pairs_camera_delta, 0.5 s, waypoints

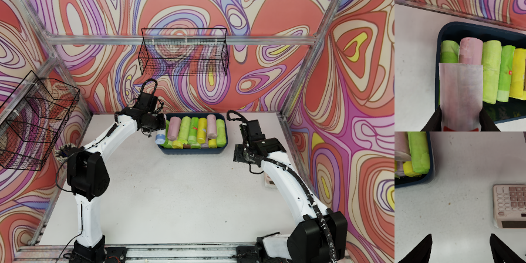R 200 97 817, 8 18 98, 99 11 -11, 70. L -171 -27 956, 21 11 97, 96 -20 -19, 34. Camera 885, 0 -63 -77

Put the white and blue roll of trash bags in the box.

R: position x=+0 y=+0 z=+0 rotation rx=+0.0 ry=+0.0 rz=+0.0 grip=+1 | L: position x=+13 y=-1 z=-3 rotation rx=+1.2 ry=+2.2 rz=+1.4 grip=-34
